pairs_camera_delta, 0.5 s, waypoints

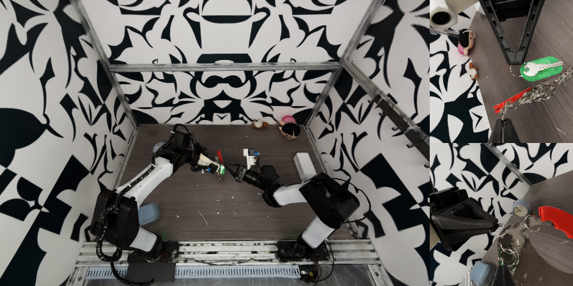R 57 102 810, -87 -38 30, 31 3 95, 1. L -13 61 812, 73 7 68, -34 90 27, 1. Camera 885, 1 -62 -78

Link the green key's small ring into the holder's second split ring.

R: grip=-1 | L: grip=-1
